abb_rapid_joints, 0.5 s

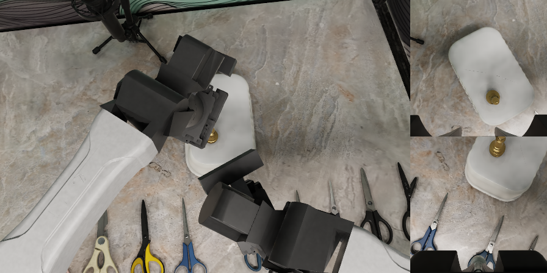R joints 56 84 70 -59 13 33, 168 -76 125, 35 12 -93, 36 -93 2, 10. L joints -40 120 120 -65 -3 -6, 354 8 159, 37 -23 -90, -56 -83 -1, 46. Camera 139 6 735, 33 -5 -94, -14 -99 0
T_ROB_R: MoveAbsJ [56.4,84.2,70.3,-58.8,12.9,33.0], vmax, fine, tool0;
T_ROB_R: g_MoveTo 9.7;
T_ROB_L: MoveAbsJ [-40.5,119.9,120.4,-64.9,-3.5,-5.9], vmax, fine, tool0;
T_ROB_L: g_MoveTo 46.5;

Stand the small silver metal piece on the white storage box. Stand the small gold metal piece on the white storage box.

T_ROB_R: MoveAbsJ [46.0,90.4,75.9,-56.4,9.6,22.8], vmax, fine, tool0;
T_ROB_R: g_MoveTo 0.0;
T_ROB_L: MoveAbsJ [-29.2,111.7,113.9,-65.8,2.6,4.9], vmax, fine, tool0;
T_ROB_L: g_MoveTo 46.3;
